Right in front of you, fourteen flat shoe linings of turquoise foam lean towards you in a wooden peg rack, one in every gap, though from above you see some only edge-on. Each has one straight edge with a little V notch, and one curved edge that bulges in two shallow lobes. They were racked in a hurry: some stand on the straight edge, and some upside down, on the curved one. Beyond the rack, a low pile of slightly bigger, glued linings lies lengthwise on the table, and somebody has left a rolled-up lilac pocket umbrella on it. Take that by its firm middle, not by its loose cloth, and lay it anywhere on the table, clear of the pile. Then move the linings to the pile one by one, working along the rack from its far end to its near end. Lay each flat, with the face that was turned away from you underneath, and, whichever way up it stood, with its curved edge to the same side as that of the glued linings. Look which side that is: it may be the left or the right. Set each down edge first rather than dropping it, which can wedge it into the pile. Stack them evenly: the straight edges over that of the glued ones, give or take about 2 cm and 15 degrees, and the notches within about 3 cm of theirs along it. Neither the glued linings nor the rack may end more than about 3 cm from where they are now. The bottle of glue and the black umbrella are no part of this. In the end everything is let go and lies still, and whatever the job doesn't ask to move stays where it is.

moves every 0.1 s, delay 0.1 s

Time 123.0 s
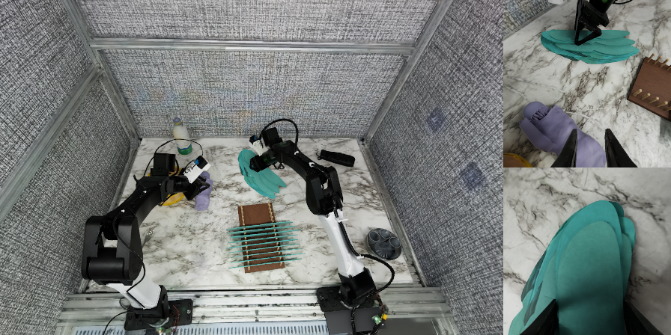C553 R511720425458583536576511564064 L463690379563562546560499420026

R501501498
R500494499500500500500
R500487500501500501500
R500478500503500501500
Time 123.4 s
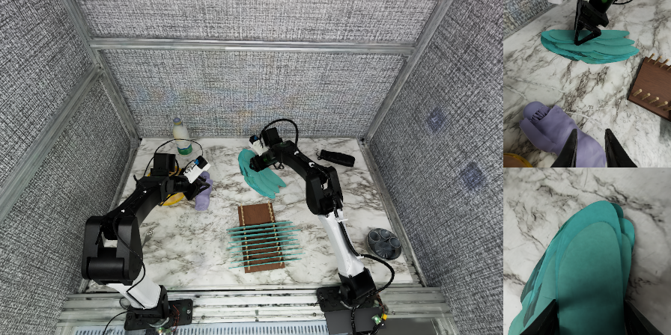C553 R511720425458583536576511564064 L463690379563562546560499420026

R499470501504500502500
R499470501504500502500
R499471503504500502500
R499471503504500502500
R498471503504500502500
R498471503504500502500
R498471503504500502500
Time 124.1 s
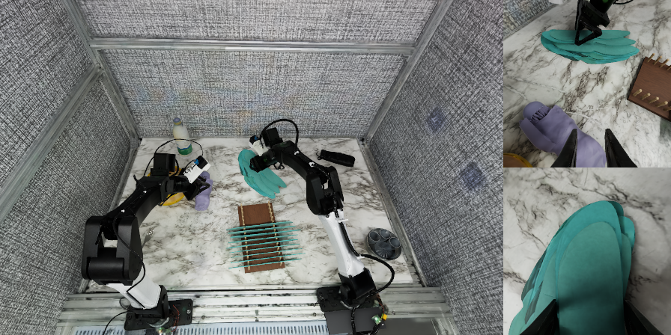C553 R511719425458584536576511564064 L463690379563562546560499420026

R498472504505500502500
R498477505505500502500
R498486505503500502500
R499496503
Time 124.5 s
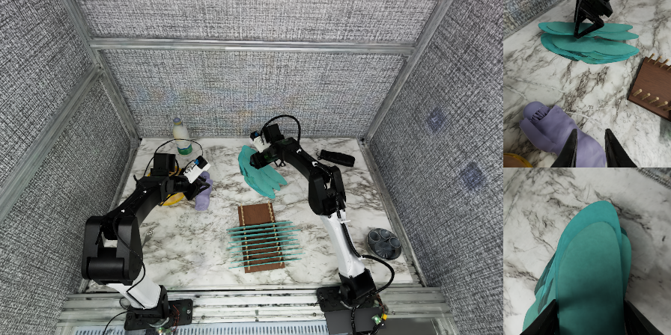C553 R511712425457581539576510564064 L463690379563562546560499420026

R499503502
R499506500
R499506500
R499506500
R499505500
R499505500
R499505500
R499505500
R499505500
R498505498499504498500
R497505496499508496500
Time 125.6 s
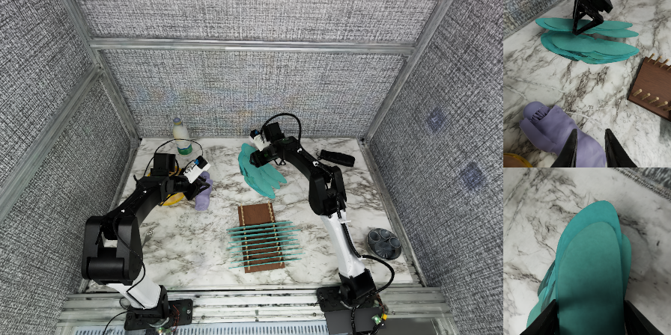C553 R511711426457581539576510564064 L463690379563562546560499420026

R498505495499513494500
R497505493499516493500
R498504491499518492500
R502504491499520492500
